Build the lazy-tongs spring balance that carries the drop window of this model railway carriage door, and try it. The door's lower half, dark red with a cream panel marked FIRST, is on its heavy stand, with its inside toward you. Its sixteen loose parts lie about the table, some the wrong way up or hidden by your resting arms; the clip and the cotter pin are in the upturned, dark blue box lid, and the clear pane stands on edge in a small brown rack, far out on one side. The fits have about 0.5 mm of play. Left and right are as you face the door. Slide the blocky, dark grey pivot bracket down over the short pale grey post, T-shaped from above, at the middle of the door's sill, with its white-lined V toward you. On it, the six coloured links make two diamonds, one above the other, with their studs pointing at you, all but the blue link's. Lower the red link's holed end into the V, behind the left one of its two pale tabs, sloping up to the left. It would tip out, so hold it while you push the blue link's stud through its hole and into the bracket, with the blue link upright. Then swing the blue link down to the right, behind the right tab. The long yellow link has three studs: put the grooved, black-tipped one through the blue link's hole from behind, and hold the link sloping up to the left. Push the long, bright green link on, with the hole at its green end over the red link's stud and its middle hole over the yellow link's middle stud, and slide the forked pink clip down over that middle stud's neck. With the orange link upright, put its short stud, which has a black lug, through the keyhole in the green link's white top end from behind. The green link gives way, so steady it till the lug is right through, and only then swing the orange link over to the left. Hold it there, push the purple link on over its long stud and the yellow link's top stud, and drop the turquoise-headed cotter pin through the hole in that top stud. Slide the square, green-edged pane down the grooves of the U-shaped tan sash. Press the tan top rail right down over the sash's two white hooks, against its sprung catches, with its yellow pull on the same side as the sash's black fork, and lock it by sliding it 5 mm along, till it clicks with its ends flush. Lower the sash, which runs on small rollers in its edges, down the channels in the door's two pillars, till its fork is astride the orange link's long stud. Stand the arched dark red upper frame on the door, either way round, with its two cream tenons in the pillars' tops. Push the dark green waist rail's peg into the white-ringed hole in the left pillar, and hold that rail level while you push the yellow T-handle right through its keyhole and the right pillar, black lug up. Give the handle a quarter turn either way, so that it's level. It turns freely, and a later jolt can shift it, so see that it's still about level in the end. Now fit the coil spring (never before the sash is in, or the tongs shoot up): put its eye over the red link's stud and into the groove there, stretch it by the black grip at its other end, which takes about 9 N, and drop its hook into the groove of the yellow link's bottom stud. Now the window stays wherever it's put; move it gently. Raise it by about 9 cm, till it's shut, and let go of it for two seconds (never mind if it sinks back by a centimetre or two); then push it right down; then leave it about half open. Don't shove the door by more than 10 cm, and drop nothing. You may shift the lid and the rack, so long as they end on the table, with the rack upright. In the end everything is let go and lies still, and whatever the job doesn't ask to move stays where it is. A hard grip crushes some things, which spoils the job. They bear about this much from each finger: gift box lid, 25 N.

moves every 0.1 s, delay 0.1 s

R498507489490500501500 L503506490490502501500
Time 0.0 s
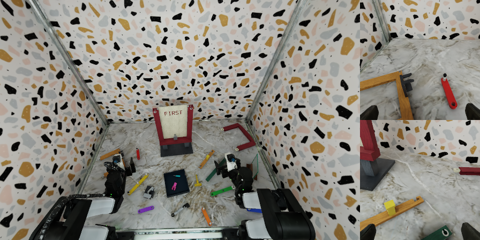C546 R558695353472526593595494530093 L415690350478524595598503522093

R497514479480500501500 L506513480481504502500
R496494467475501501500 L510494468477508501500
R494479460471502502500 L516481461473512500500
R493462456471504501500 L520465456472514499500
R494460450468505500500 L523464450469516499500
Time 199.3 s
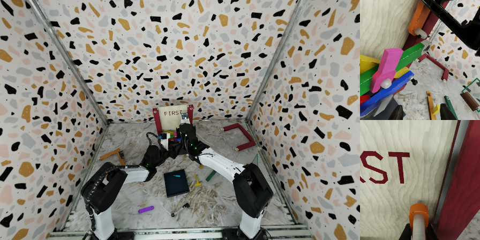C546 R503654390489522597599497512016 L497676368574508567561449439039

R498507500
R498505500
R498504500
hold
R499501500
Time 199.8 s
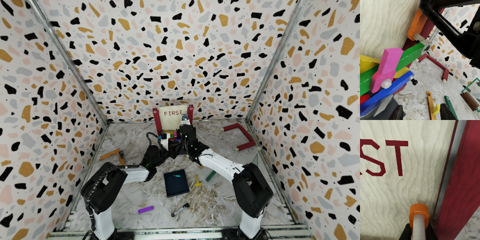C546 R504656390489522597599497512016 L497676368574508567561449439039

hold
hold
R499500500
hold
R499500499
hold
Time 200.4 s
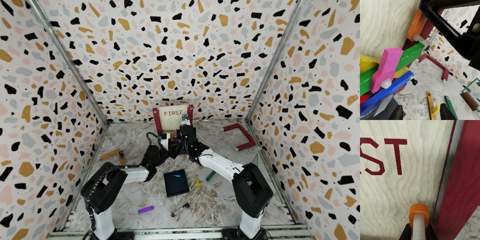C546 R504656390489522597599498512016 L497676368574508567561449439039

hold
hold
R500501499
hold
hold
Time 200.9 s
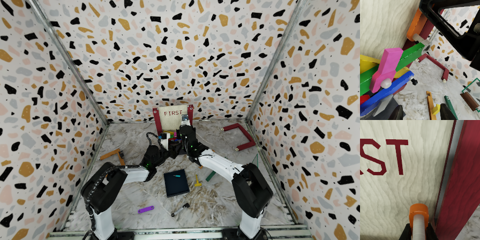C546 R503656389489521597599499512016 L497676368574508567561449439039

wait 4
R500500499
hold
R501499500
R501499500
R501498500
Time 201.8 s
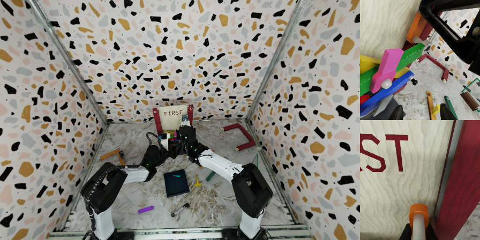C546 R503657389489522597599498512016 L497676368574508567561449439039

R502498500500500501490
R502499499
R502499499501501501490
R502498499
R502496499
R501495499
R501496499
R501495499
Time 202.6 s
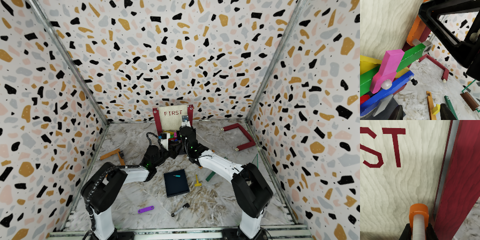C546 R504657389490521597599498511016 L497676368574508567561449439039

R501496498
R501496498
R501496498
R500495498
R500495497
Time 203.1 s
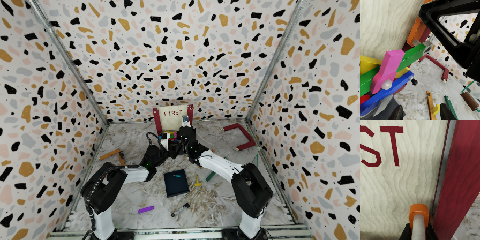C546 R504657389490521597599499511016 L497676368574508567561449439039

R500497497
R500499498
R500501499
R500501499
R500501498
R500500498
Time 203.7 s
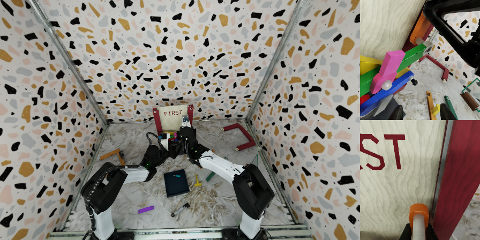C546 R504656388490521597599499511016 L497676368574508567561449439039

R500500497
R500500497501500501490
R500500497
R500500497502500501490
R500500498
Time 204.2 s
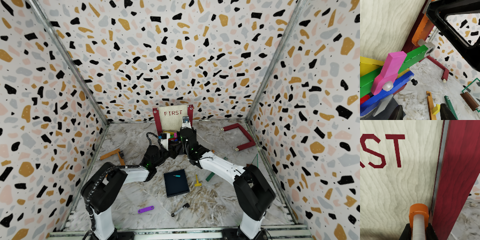C546 R504656387490520598599500510016 L497676368574508567561449439039

R500500498
R500500498501500499490
R499500498
hold
hold
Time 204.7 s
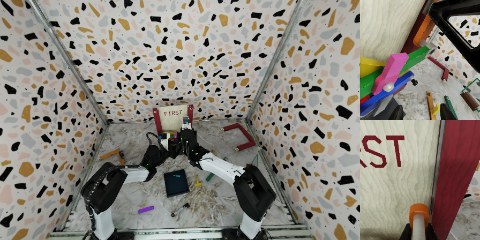C546 R504656386490518598600501510016 L497676368574508567561449439039

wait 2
R500501499
hold
R500501498
R500501497
R500501496501499499490
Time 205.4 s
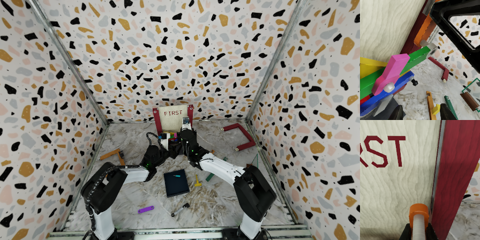C546 R504656386490517598599500510016 L497676368574508567561449439039

R500501496
R500501496
R500501496
R500501495
R500501495
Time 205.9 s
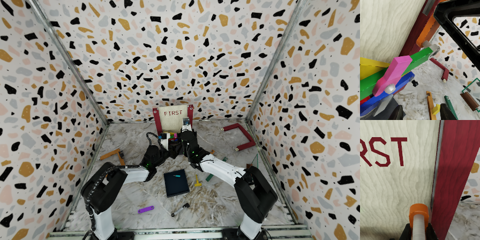C546 R504655384489516598599500511016 L497676368574508567561449439039

R501501494
R501502494
R501502494500500498490
R501502494
R501502493501500498490
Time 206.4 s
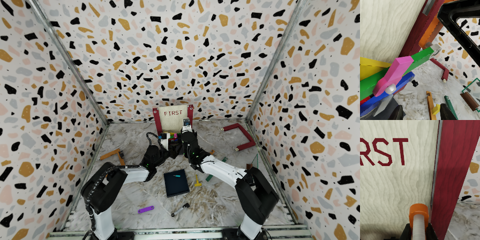C546 R504655383489515598599500511016 L497676368574508567561449439039

R501502494
R501501494
R501501494500501498490
R501502495
R501501495
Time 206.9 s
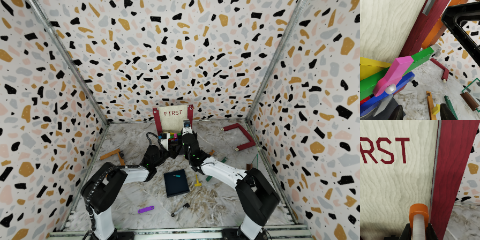C546 R505655382488513598599500512016 L497676368574508567561449439039

R501501497
R501501498
R501501498
R501501498
R501501499
R501502499
R501501499
R501501499
R501501499 L491499494505498505500
R501501499 L481497489510496510500
R500501499501501495490 L468492477517494516500
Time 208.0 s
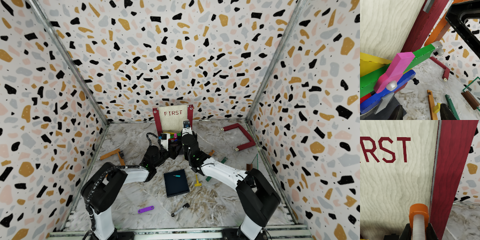C546 R504655381489513598599499511016 L496678367573511567562450440039

R500502499501501490490 L460477471524493518500
R498502499502502482490 L456469468528492519500
R496502499502504476490 L455468469529492519500
R494503500502505471490 L460473475525492516500
R493505502502505468490 L466476480521493513500
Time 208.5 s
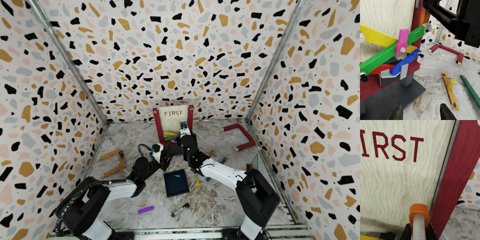C546 R503655380490512599598485512016 L483677352567513573574480436039

R492506504501505467490 L478480491515495507500
R492507505501505466490 L487484497510496503500
R492508506500505466490 L494487502507497501500
R492509507500504465490 L496488502506498500500
R492510508500504466490 L496488501505499499500
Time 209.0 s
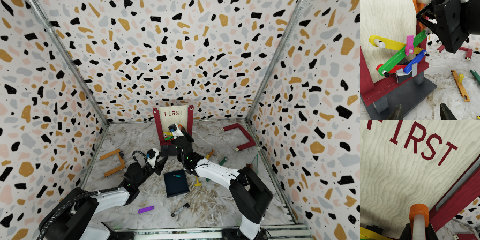C546 R500656380497512599587451509016 L477674348563511577578494437039

R493511509500504466490 L497488501505499499500
R493512509500504466490 L497490501504499499500
R494512509500503467490 L497491501503499499500
R494513509501503469490 L498494501
R495513509501503471490 L499498500
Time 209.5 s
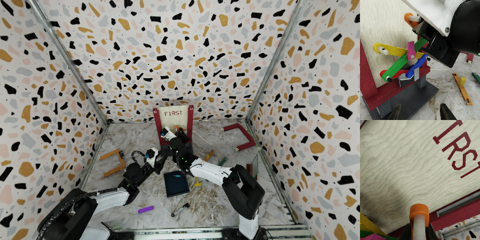C546 R497658380502511599562422507016 L476672348562507578578497438039

R496512509501503477490
R497511509501503483490
R498509509501503489490
R498507509500502494490
R498506509500502497490
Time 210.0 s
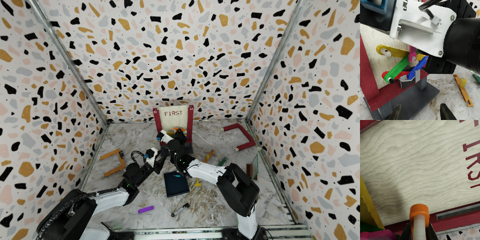C546 R496660381505509599541409506016 L476671348562506578579497438039

R498505508
R498506508
R498505507
R499503505
R499500504
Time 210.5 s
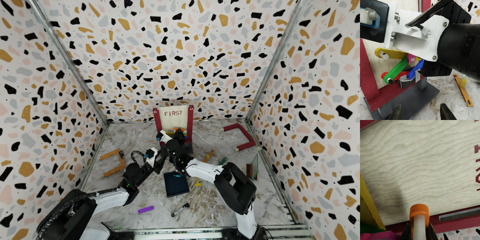C546 R496662382508509599538408505016 L476671348562506578579497438039

R499500502
R498500501
hold
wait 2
R499501501500499501514
R500501501500499501507
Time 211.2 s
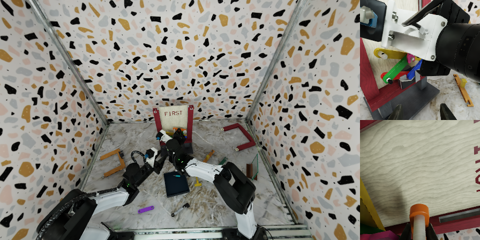C546 R495662382508508599539408505017 L476671348562506578579497438039

R500501500
R500504500
R501504500
R501504499
R501504499
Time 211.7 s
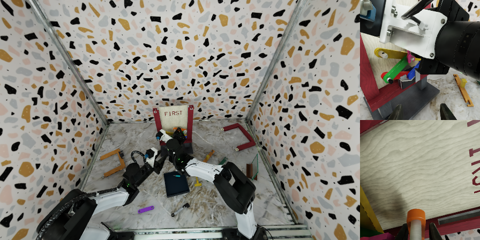C546 R495661382507508599540409504023 L476671348562506578579497438039

R502504499
R502504499
R501504499
R501503499
R501503499
R501503500
R501502500
R501502500
R501502500
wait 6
L496519487492503509500
L492538473483506519500
R499501495 L483546447476512530500
R498501491 L478547428473517537500
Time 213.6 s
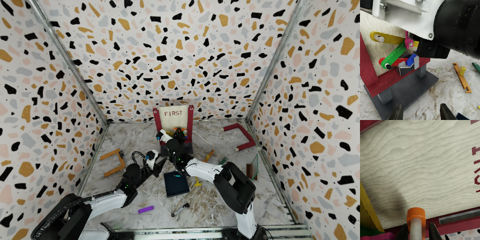C546 R495661382507508599540409504022 L474677344562519576578498437039

R498500482 L473546417471520541495
R499499475499501499500 L471551413467522544495
R496498464 L469548417466522546500
R494494458 L467539419468522545500
R494489459 L464535424470522545500
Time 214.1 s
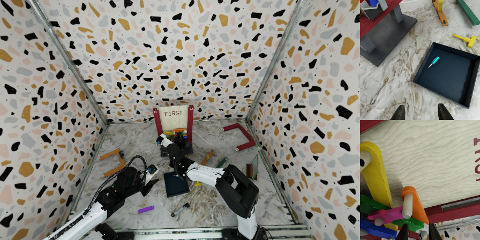C546 R496665375507511599537407507022 L466686320555566551562509422035

R497477464504501505500 L461533429471520544500
R501471478506502507500 L461530438473519542500
R503474488506503507500 L463526445475518540500
R502477496505503506500 L470518458480515532500
R501479497505502506500 L477511470486512524500
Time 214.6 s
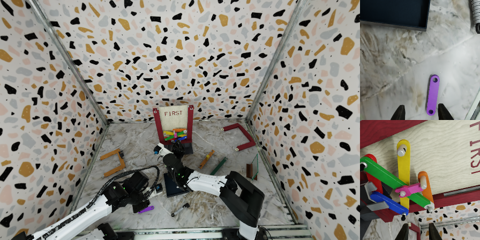C546 R494666365506512599534406509022 L457698297521597512536504407035

R500479497505502506500 L485503484492507514500
R500479497505502506500 L491497491496505507500
R500479497505501506500 L495494496498503503500
R499481498504501506500 L498493497
R499486500503500505500 L498494498
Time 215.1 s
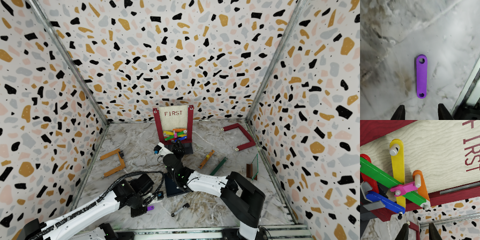C546 R495663364507510599536407507022 L453701292507600502528500404035

R498492501501500503500 L499494498
R498496501 L499495498
R498498501 L499497498
L499499498
hold
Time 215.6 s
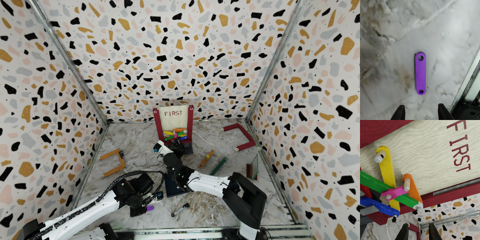C546 R495660364507508599540409504022 L452699292506600501527499404035

hold
R499502500
R499502500
hold
hold
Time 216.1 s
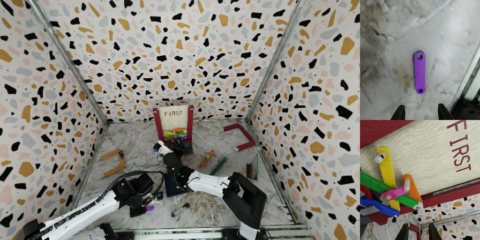C546 R494660364508508599540409505022 L452699292506600501527499404035

hold
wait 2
L503505503501500499500
L505511505502500498500
L505524505
L504534504
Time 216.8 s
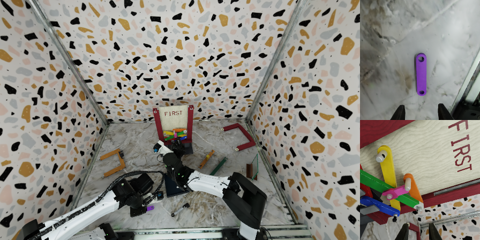C546 R494661364508509599540408505022 L453700292507600502527500404035

L502531502
L503527502
L503523503
L501525500
L499522499
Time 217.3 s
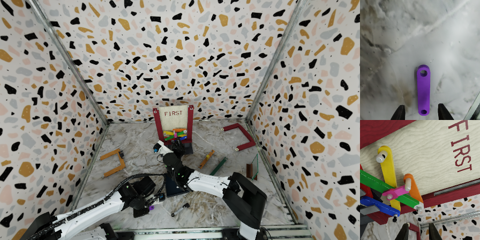C546 R494661364507509599540408505022 L454709293507600503527501404035

L499519499
L499517498
L498517497499500502500
L497517496498500502500
L497514497
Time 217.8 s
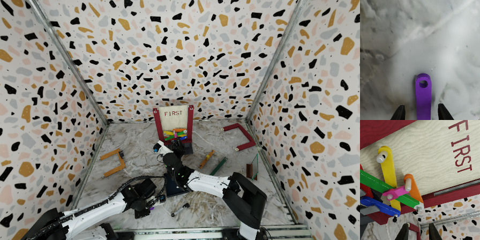C546 R494661364507509599540408505022 L454714293508600503526501403035

L495513496
L495513496
L495512495498500502500
L495510496498500503500
L495509496498500502500
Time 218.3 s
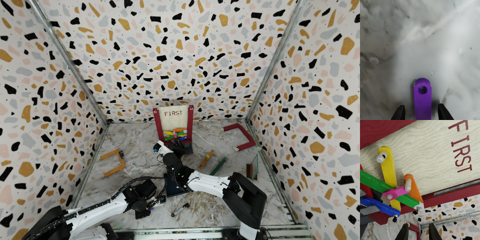C546 R494661364507509599540408505022 L454716293508600503526501403035

L495508496
L496508496
L495508496
L496507497
L497504498
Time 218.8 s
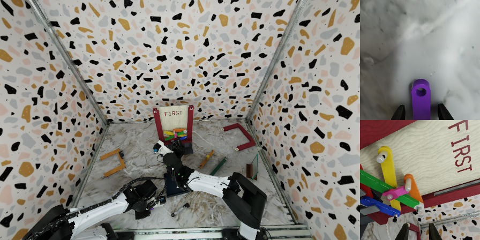C546 R494661364507509599540408505022 L454717292507600502526500403035

L497504498
L497504498499499501472
L497504498499499501472
L497504498499499502486
L497504498499499502493
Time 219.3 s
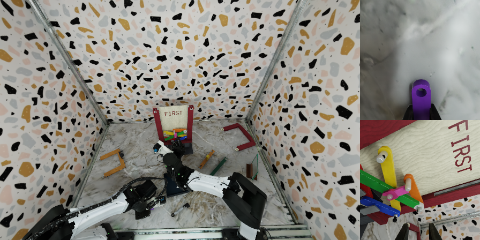C546 R494661364507509599540408505022 L454717292507600502525500403016

L497504498499499502493
L497504498499499502492
L497504498
L497504498
L497504498
